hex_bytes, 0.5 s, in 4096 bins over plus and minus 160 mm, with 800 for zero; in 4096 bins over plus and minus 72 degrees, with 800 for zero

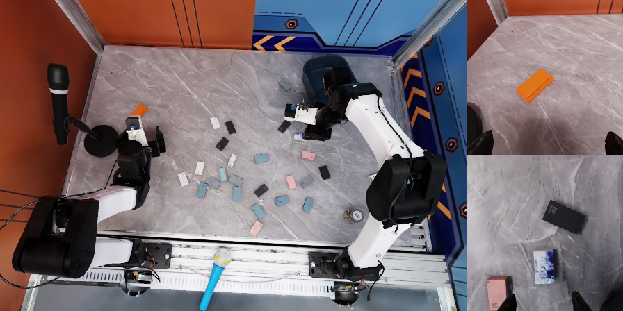R 235 745 328, -24 97 7, 24 -1 97, 49. L -297 744 323, -19 39 90, 98 12 16, 94. Camera 818, 0 95 31, 100 0 0

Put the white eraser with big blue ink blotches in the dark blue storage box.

8027FF8048048038067AB800800800800800800000
